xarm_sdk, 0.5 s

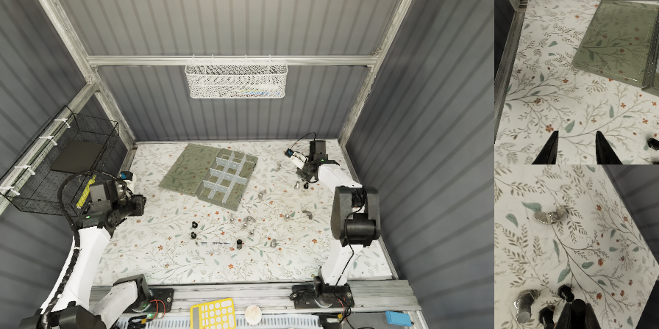R 483 -306 103, 63 6 -78, 64 -61 47, 13. L 294 342 169, 70 0 -72, 0 -100 0, 36. Camera -124 -50 874, 63 -1 -77, -2 -100 -1
right.set_servo_cartesian([482.5, -305.6, 103.4, 148.8, -24.9, 60.6])
right.set_gripper_position(120)
left.set_servo_cartesian([294.5, 341.6, 168.7, -179.8, -44.3, -0.3])
left.set_gripper_position(322)

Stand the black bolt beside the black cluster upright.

right.set_servo_cartesian([497.9, -396.8, 167.0, 147.6, -72.4, 37.0])
right.set_gripper_position(0)
left.set_servo_cartesian([294.4, 341.6, 168.5, -179.8, -44.2, -0.3])
left.set_gripper_position(323)
